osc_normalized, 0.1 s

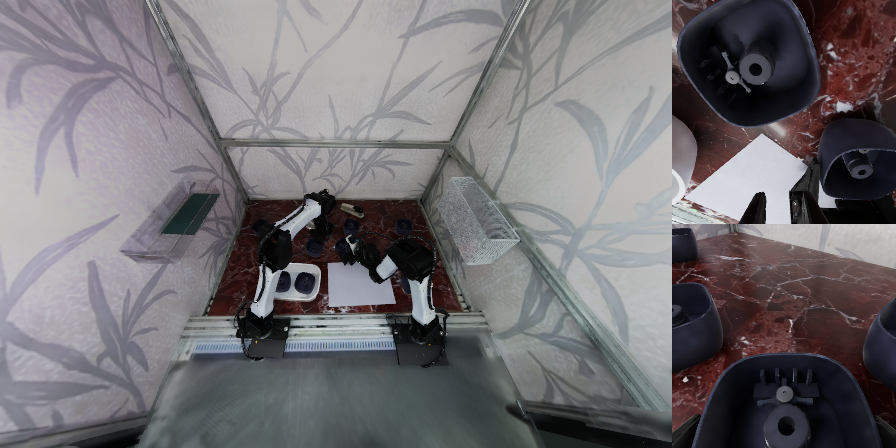R 376 -19 44, 68 66 -31, 70 -72 0, 91. L 356 85 122, -10 -11 -99, 76 -65 0, 23. Camera -140 32 867, 63 0 -78, 3 -100 2

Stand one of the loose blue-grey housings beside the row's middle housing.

[0.002, -0.002, 0.000, -0.001, 0.001, -0.007, -0.66, 0.000, 0.000, 0.000, 0.000, 0.000, 0.000, 0.52]
